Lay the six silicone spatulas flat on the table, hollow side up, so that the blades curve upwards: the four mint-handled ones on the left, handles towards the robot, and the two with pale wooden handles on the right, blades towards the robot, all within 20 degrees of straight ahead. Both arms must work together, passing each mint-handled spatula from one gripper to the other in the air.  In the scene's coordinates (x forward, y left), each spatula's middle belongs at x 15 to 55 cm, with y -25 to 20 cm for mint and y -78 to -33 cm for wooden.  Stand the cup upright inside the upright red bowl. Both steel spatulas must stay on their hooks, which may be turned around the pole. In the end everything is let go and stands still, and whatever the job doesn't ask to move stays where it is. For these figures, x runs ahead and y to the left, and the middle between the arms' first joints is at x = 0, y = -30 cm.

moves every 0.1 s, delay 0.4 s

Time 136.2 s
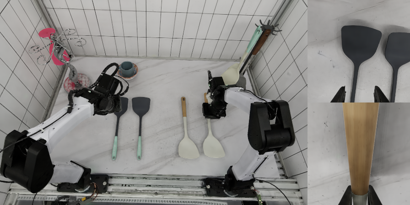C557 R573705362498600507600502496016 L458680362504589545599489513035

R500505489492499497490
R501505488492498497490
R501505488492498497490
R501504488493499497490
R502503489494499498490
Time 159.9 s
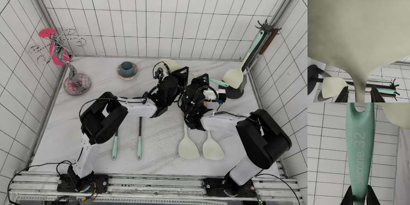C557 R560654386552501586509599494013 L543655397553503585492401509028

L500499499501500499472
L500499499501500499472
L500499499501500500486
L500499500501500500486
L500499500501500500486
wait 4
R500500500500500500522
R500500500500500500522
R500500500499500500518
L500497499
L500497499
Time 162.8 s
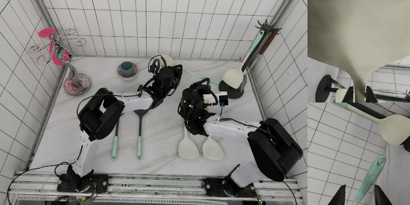C557 R562653377557505582531591472033 L536662407551516585508401514015

R517488507488506485500 L461503484492508515490
R517488507489506485500 L462505481492509515490
R517487509488506485500 L460506478491510515490
R516489509487505484500 L460509477491510515490
R517489510487505484500 L458511474490510515490
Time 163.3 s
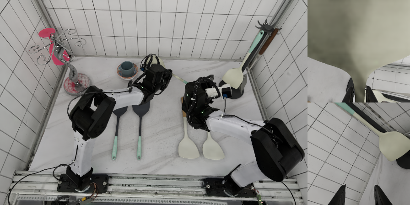C557 R567651379562506578543580459033 L524671407551536578529407524015

R516490511486505484500 L457510473489511515490
R516492512486504485500 L457510472489511515490
R515491514486504485500 L457510471489511515490
R511494510489503489500 L470509475491509511490
R510494511489502488500 L470511473491509511490
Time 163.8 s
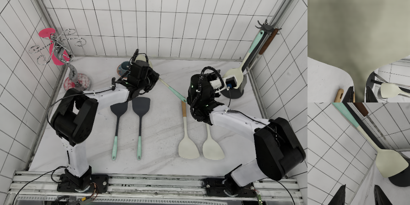C557 R574646382569506572552566446033 L508673402551551569547416528015

R511493512488503488500 L468512471490510512490
R515491514487503487500 L459512468489510514490
R511491511491503490500 L467507475491507511490
R511492511490502490496 L467507472491508511490
R512492512489503489500 L467510469489510511490
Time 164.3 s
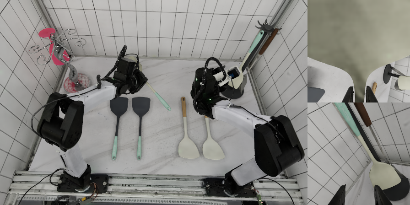C557 R580643385573506568557550435033 L494676396549564559561426529015

R515489515488504488500 L461511466488511513490
R511491512490503490500 L468508471490508510490
R511492512490502490500 L469506470490508510490
R512492513489502489500 L468506468490510510490
R516490515488503488500 L462506466489511512490
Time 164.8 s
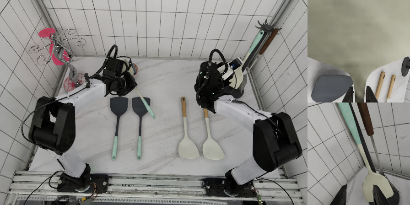C557 R586640389577505564559534427030 L480679390544575550573438529015

R512491512491503491500 L469503472491508509490
R511489512491503491500 L471503471490508510490
R512488513491503490500 L470503469490510510490
R516488515489504489500 L464503468490510512490
R513491512492503492500 L459504467489510513490
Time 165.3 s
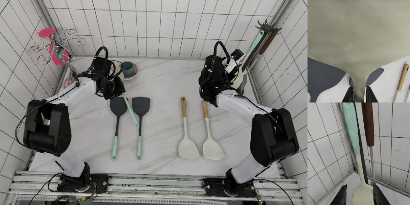C557 R592638392580504559558515420030 L466683384537584539583451527015

R506493508496501495500 L459505465488511515490
R501495505 L463505466489511514490
R500496504 L463508465488512515490
R500497504 L463512463487513516490
R500497503 L468512465487511515490
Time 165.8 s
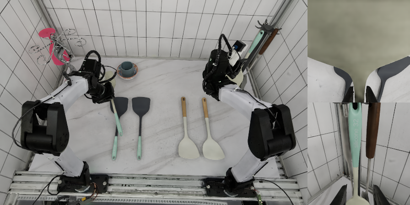C557 R597635396583503555555499417030 L453687376530592527591464522015

R500497503 L471521463485511515490
R500497502 L474529461483511515490
R501497501 L477531461483510514490
L482532467485508511490
L488530473487505509490
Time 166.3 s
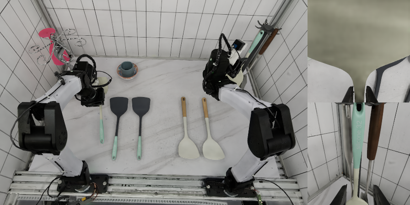C557 R597634397583502555556497417030 L440690370517597518598481511015

L491527478490503507490
L493523482491502506490
L494519483492501505490
L495516485492501504490
L496516483492501503490
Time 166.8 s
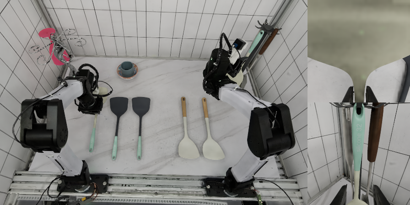C557 R597634397583501555556498417030 L434700363506600507600494501015

L496515482492501503490
L496515481491500503490
L496515482491500504490
L497512482491500503490
L497509482492500503490
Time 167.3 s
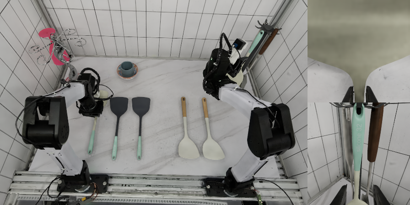C557 R597634397583501555556498417030 L433705363503600506600497498015

L498506482492500502490
L498505482492500502490
L498505481492500502490
L498505481492499502490
L499505483492499502490
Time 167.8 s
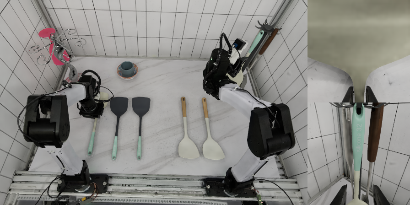C557 R597634397583501555556498417030 L432708362502600505600498498015

L500503486494499501490
L500502490495499501490
L500501494497499500490
L500500497
hold
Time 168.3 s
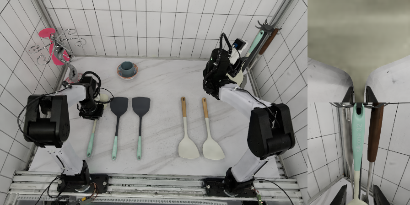C557 R597634397583501555556498417030 L432709360500600502600500497015

hold
hold
hold
R504500504 L500499502501500500522
R509500508 L500500502501500500522
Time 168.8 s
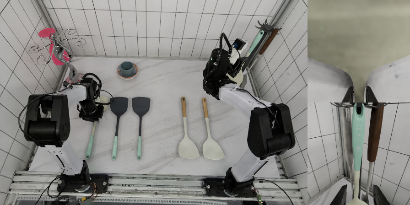C557 R597634397583502555556498417030 L432709358500600499600500498015

R513501511501500501495 L500500502501500500518
R514501512501500501495
R512501512502499501495 L500487502
R510501512 L500475502
R510501512502499502500 L502460503507498499500
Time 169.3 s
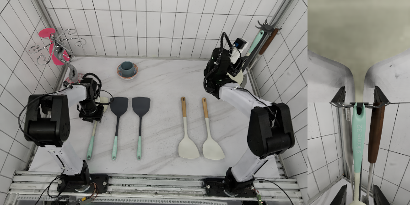C557 R599634398583502555555498417029 L432709358500600499600500498035

R510500511503499502500 L503449505515495498500
R507498508503499502500 L503458503514496498500
R507500507 L505463503516495497500
R508500508 L506472501515494496500
R507501507 L507479500512495496500
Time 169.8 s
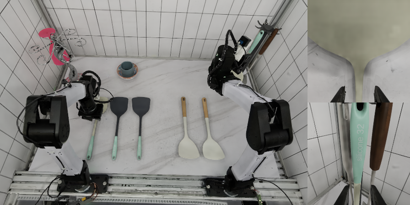C557 R604634402584502555555499416024 L432704358500600501600500499035

R507501506 L507476505515495495500
R505501506 L508477509516495495500
R505500506 L508478508516496495500
R504500505 L507482508513497496500
R504500503 L506484509513497497500
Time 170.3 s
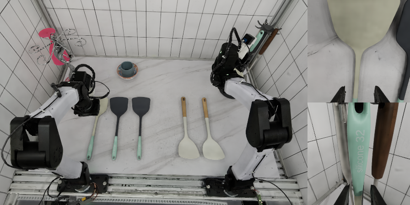C557 R608634405583502555555500417024 L432691359501598519600498506035

R503500502 L505486508511498497500
R502500502 L505486507512498497500
R502500503 L505483509512498497500
R502500503 L505483509512498497500
R503501503 L505483509512498497500
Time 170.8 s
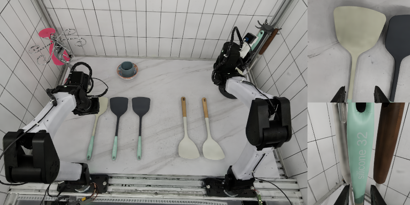C557 R609634406583502555555500417024 L434686360503595531599494510035

R503501501 L504487508511498498500
R502500501 L503490507509499498500
L503492507507500499500
L502492507506500499500
L502492506505500499500
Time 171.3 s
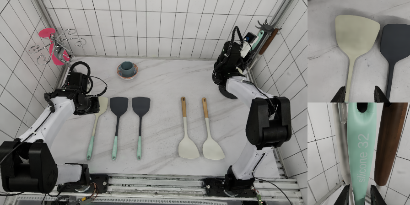C557 R610634407583502556556500417024 L435683361503592539599491513035

L502492506505500499500
L502493505505501499500
L501495504504501499500
L501498502
hold
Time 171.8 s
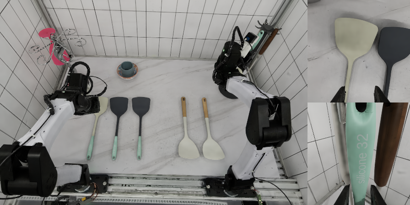C557 R610634407583502556556501417024 L435682361504591542599490514035

hold
hold
R500500500500500500476
R500500500500500500476
R500500500500500500488
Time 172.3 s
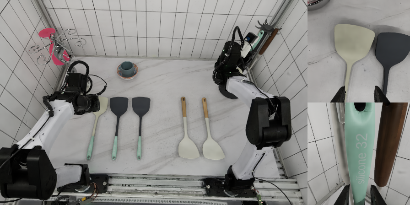C557 R610634407583502556556501417024 L436680363504589546598488513035

R500500500500500500488
R500500500500500500488
R500499500
R500498500
R498496499
R497495498
R495494496
R493492494
R491491493
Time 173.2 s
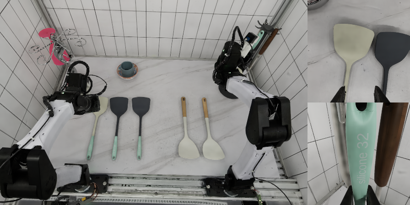C557 R610634407583502556556501417013 L436680363505589546598488513035

R489489491
R486488488
R484487486
R486487487
R487488486
R488491486
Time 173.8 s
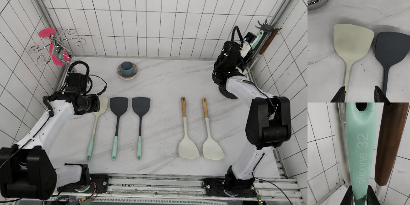C557 R610634407583503555555500417013 L436680363505589546598488513035

R488492485
R488493484
R488495484
R491493486
R495491487
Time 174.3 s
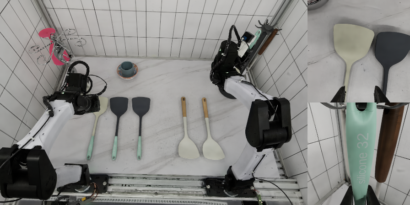C557 R606633406583503556556501417013 L436680363505589546598488513035

R498489487
R499489488
R499490488
R498491490
R498495494
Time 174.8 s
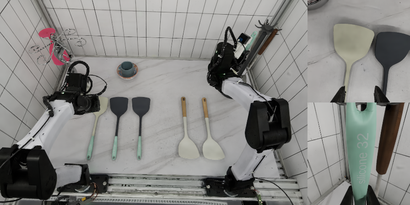C557 R603634404582503556556499417013 L436680363505589546598488512035

R499500498
hold
hold
hold
hold
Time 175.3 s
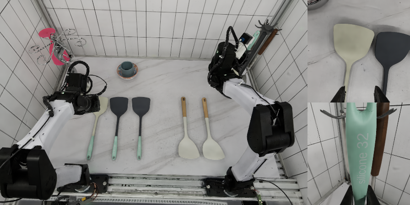C557 R602631401583502556556502417013 L436680363505589546598488512035

R489500493 L514497506501498494500
R478499485 L528494511503497488500
R475498483 L532493513504496486500
R476496483506499504490 L537489519506495482500
R481498484511499509490 L540486523508493480500
R486500486511499510490 L537486523508494481500
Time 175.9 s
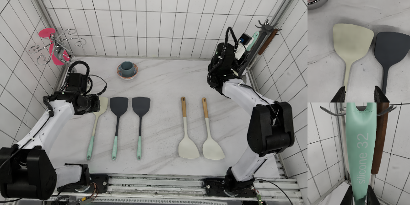C557 R601632400583502556556501417013 L437680363506589545598487513035

R485503489513498513490 L540485524508494480500
R484506490514497514490 L541485525508493478500
R486508492512497513490 L538486523507494480500
R486510493512497513490 L539485523507493479500
R486510495513497514490 L541485523507493478500
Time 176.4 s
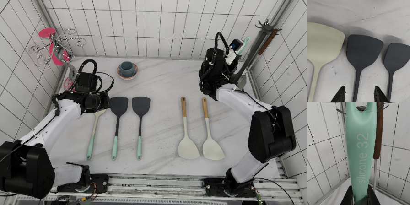C557 R590632395581503559559510420013 L451679366521584549594468515035

R488509495512497513490 L538486521507494480500
R487509496513496514490 L540485521507494479500
R487510496514496514490 L541482523508493478500
R488508498513496513490 L538483522507494480500
R486508499514495514490 L539481523507493479500
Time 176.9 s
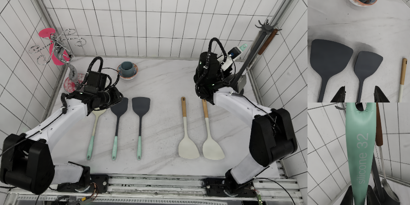C557 R583635393577505564560531426013 L466676372535575556583447518035

R485507500515495516490 L540479524507493478500
R486507500514495515490 L537480522507493480500
R485507500514495516490 L539478523508493479500
R484508500515494517490 L539475524509492478500
R486507501514495515490 L535475523509492479500
